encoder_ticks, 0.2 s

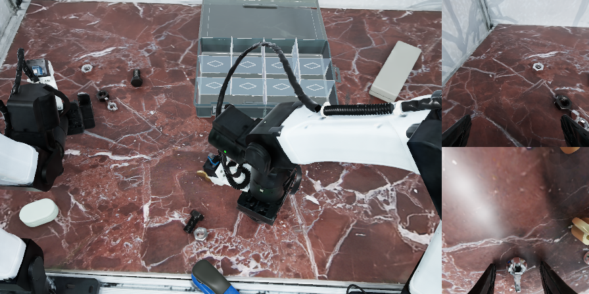R joints 54 102 59 -47 1 -11, 179 -68 15, 1 -1 -100, 90 -43 1, 45. L joints 0 91 18 48 -16 -4, 364 346 67, 86 27 -42, 27 -96 -6, 95. Camera -124 -5 708, 53 3 -85, 5 -100 0
2660,3210,2722,1516,2060,1918,45,2052,3080,2248,2590,1866,2007,95

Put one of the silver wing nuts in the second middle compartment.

2658,3215,2728,1511,2055,1915,9,2052,3080,2248,2590,1866,2007,95
